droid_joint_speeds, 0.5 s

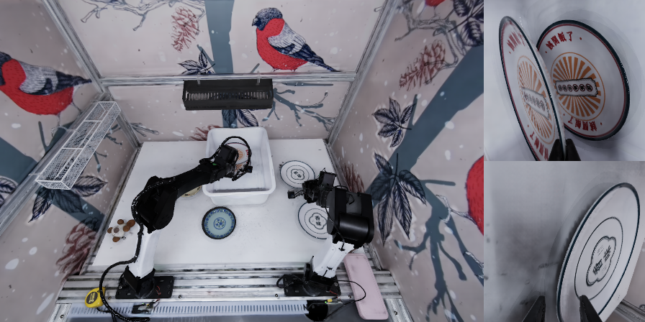R joints -15 102 44 10 -18 -109, 407 -361 26, 68 14 -72, 71 12 69, 30. L joints -36 126 98 -17 -16 72, 502 -2 105, 72 -15 -68, -66 13 -74, 4. Camera -121 -63 877, 64 1 -77, -1 -100 -2

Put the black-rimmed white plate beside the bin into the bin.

[0.00, 0.01, 0.01, 0.01, 0.00, 0.00, 0.68, 0.00, 0.01, -0.03, 0.04, 0.00, 0.00, 1.00]
